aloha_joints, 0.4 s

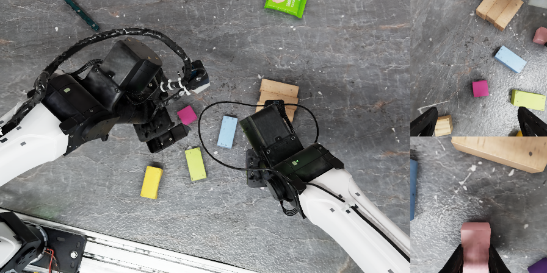R joints 43 99 55 -38 4 27, 246 -99 19, 16 5 -99, 26 -96 0, 28. L joints -30 87 54 -29 11 21, 298 97 93, 30 -40 -87, -80 -60 0, 92. Camera 141 0 755, 17 4 -98, 23 -97 0
[-0.525, 1.515, 0.944, -0.510, 0.195, 0.370, 0.99, 0.747, 1.724, 0.964, -0.658, 0.074, 0.467, 0.31]

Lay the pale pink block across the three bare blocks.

[-0.525, 1.515, 0.944, -0.510, 0.195, 0.370, 1.00, 0.689, 1.724, 1.151, -0.849, 0.075, 0.461, 0.00]
